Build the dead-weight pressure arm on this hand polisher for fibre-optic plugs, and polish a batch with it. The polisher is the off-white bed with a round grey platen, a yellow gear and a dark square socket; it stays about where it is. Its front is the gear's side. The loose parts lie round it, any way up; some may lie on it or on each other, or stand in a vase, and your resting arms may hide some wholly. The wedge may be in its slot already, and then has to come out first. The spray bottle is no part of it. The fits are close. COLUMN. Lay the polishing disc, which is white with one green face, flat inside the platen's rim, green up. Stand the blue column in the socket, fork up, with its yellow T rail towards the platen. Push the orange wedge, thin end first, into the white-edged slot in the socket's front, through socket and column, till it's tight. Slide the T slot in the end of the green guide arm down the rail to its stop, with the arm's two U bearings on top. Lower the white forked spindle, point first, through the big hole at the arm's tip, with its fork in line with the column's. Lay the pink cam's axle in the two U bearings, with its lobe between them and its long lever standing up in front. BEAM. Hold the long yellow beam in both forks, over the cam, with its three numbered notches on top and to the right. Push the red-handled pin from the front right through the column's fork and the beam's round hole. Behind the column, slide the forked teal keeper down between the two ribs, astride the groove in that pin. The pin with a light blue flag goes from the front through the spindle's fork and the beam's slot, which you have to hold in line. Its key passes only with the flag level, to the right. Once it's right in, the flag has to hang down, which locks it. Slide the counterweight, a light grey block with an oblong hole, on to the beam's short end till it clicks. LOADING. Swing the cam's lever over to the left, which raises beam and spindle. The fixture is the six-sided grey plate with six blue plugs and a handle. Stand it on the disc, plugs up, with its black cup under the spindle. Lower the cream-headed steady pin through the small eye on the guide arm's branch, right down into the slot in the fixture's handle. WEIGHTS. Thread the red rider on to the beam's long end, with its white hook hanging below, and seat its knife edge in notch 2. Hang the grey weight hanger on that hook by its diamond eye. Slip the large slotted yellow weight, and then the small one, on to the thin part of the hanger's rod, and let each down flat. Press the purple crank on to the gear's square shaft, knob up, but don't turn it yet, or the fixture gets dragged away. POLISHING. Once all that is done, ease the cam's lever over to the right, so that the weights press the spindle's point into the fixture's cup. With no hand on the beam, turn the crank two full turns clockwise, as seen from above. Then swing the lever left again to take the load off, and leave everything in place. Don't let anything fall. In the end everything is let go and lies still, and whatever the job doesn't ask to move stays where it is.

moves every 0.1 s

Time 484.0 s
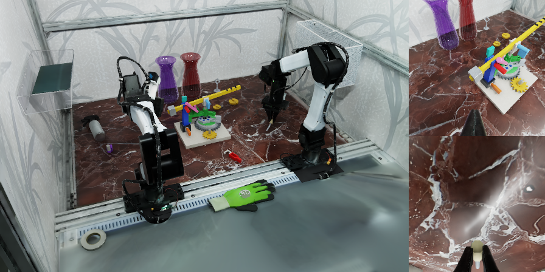C537 R568701552497600498589501455012 L456660516527546584595500469000

R471476522523484495490
R467473523525484498490
R465472522526484499490
R463469519527484500490
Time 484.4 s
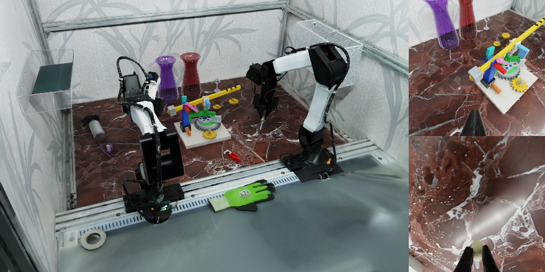C537 R558698553500599515597504474012 L456660516527546584595500469000

R461467518527484501490
R458464517528485503490
R456462516528485505490
R468466516523490505490
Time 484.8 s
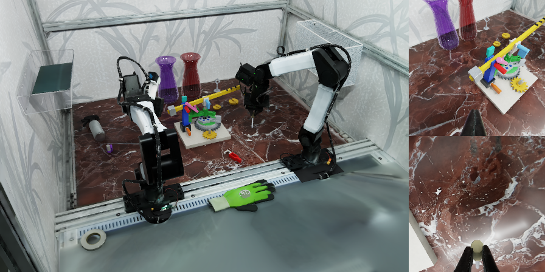C537 R547693553495594533600507494012 L456660516527546584595500469000

R467465514523491506490
R463462512524490507490
R468465511521492506490
R464463509522491508490
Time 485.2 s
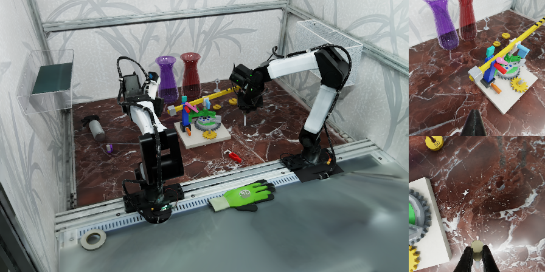C537 R538689552489589545599509507012 L456660516527546584595500469000

R462460508524491509490
R467462509521493509490
R465462506521493510490
R467462507521494510490
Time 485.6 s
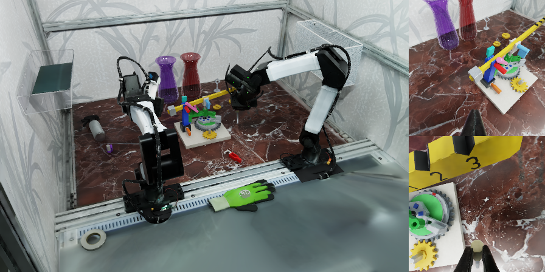C537 R530684550481581556598511518012 L456660516527546584595500469000

R466461506522494510490
R466462503522494510490
R469464505521495510490
R470467505521496510490
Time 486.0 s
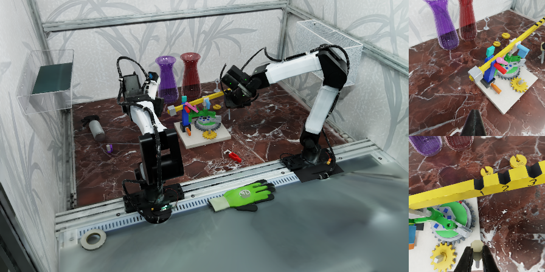C537 R521678548471570565595513529012 L456660516527546584595500469000

R473471506521497509490
R475474506520498508490
R477477508519499507490
R479479509518500506490
